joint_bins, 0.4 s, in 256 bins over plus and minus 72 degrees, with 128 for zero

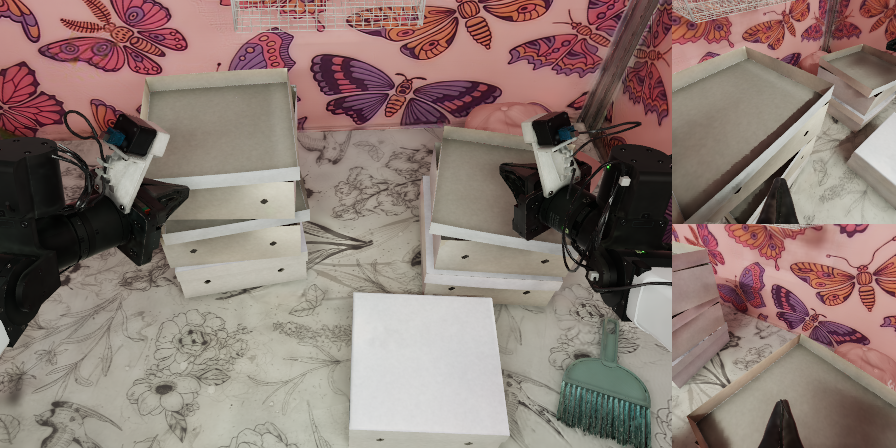R joints -1 80 48 12 -29 -15, 421 -230 242, 84 47 -28, 51 -86 8, 0. L joints -7 64 52 -14 29 16, 340 178 282, 72 -59 -37, -65 -76 -4, 0. Camera -117 1 803, 62 -1 -78, 0 -100 1

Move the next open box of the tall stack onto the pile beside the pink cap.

152 145 139 140 136 137 0 152 149 152 117 145 161 1
